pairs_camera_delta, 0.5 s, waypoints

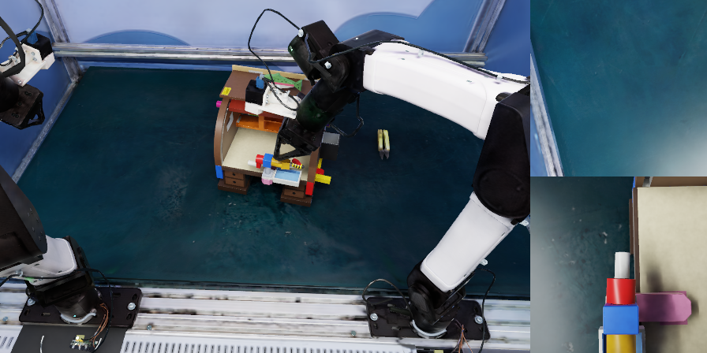R 33 -56 737, -47 49 73, 26 -71 65, 39. L -409 -107 687, -6 19 98, 92 40 -2, 29. Camera 686, 0 -68 -74

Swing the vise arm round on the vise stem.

R: position x=-21 y=+18 z=+25 rotation rx=+1.5 ry=-0.3 rz=-0.6 grip=+1 | L: grip=+1
